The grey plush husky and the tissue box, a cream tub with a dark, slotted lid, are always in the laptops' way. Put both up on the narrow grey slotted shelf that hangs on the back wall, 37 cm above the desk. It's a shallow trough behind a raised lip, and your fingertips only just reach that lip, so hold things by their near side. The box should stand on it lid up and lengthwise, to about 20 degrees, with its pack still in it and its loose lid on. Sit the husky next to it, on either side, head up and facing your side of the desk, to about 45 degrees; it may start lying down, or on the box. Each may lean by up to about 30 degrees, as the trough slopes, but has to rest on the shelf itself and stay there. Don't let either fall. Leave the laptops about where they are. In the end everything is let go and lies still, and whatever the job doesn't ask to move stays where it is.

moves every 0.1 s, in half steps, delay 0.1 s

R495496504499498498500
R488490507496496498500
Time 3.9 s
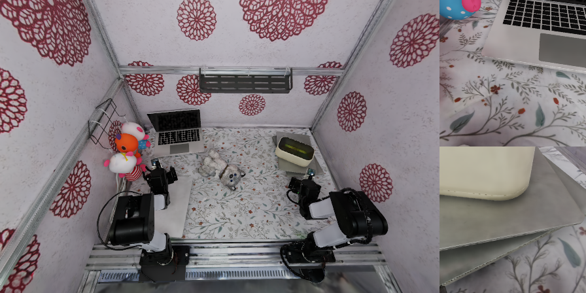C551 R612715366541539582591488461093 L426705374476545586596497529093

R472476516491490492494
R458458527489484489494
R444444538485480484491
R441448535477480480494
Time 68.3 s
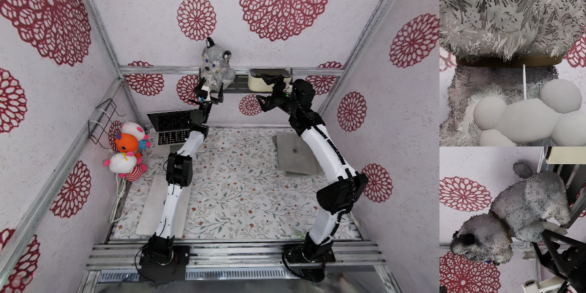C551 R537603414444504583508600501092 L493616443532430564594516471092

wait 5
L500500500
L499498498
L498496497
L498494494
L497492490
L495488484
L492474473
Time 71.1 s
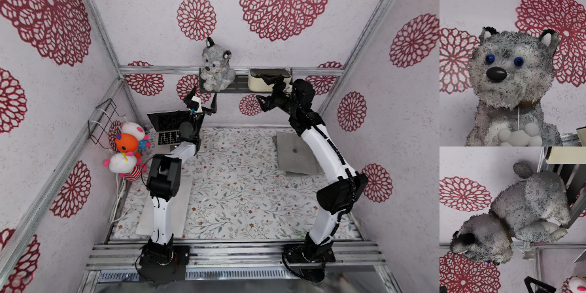C551 R537603414444504583508600501092 L485612418532431565594516471092

L493498491
L494496492
L495490491
L497488492
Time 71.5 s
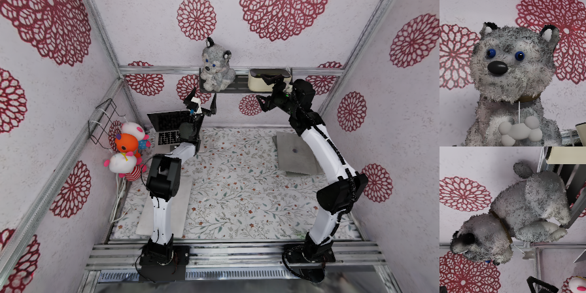C551 R537603414444504583508600501092 L485613418532432566594516471092

L498492494
hold
hold
L501506504
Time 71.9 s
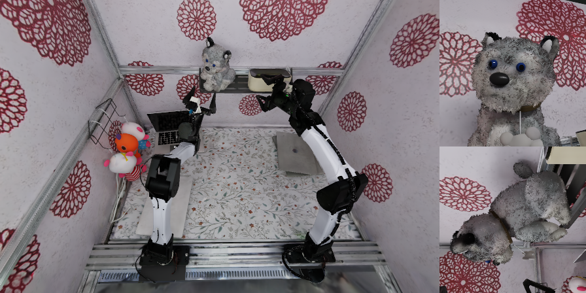C551 R537603414444504583508600501092 L484611417532430564594516471092

L502504503
L501504504
L500504503
L501504502
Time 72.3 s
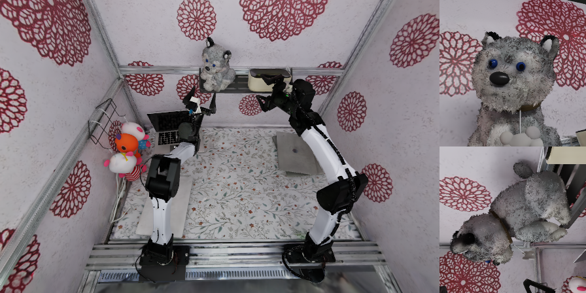C551 R537603414444504583508600501092 L484611417532430564594516471092

L502504503
L500504503
L501502502
hold
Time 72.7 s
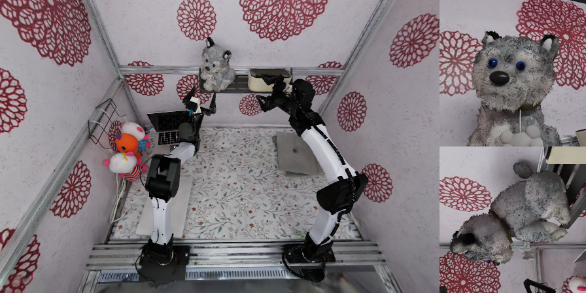C551 R537603414444504583508600501092 L484611417532430564594516471092

hold
hold
hold
hold
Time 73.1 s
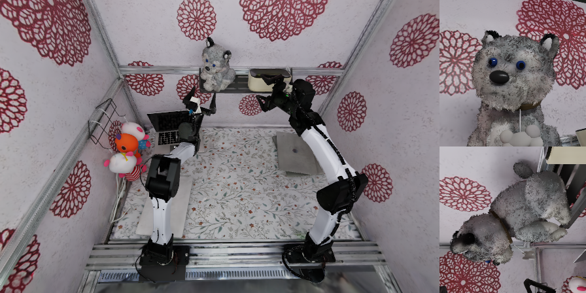C551 R537603414444504583508600501092 L484612417532431565594516471092

done
